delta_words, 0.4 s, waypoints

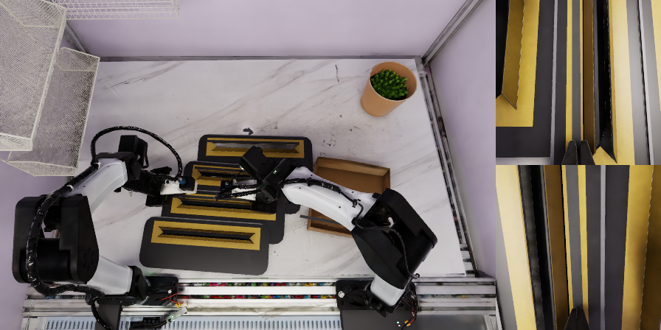R 24 840 201, -25 97 2, 9 1 100, 0. L -187 836 215, 55 83 -4, -7 0 -100, 0. Camera 863, 0 94 34, 100 0 0

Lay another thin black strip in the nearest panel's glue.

R right 5 up 68 near 4 tipnear 1 tipright 1 L left 1 up 74 away 4 ccw 1 tipleft 2
